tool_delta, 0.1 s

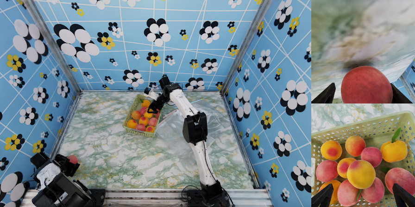R -25 777 607, -60 80 10, 38 17 91, 91. L -471 866 287, -4 85 52, -90 -25 35, 82. Camera 904, 0 77 63, 100 0 0

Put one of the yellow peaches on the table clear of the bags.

R501500511500500502501 L500500500500500500501
